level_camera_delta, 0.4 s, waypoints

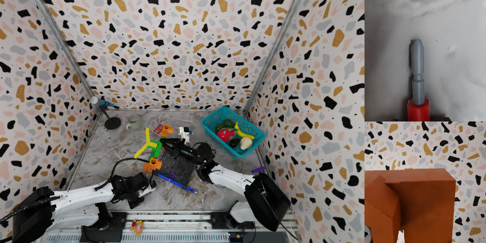R -79 572 367, -92 -23 33, -20 97 12, 16. L -212 873 211, 13 99 7, 51 -1 -86, 36. Camera 889, 1 76 64, 100 -1 0

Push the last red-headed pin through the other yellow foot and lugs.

R500500500499500499485 L505499503501500499501
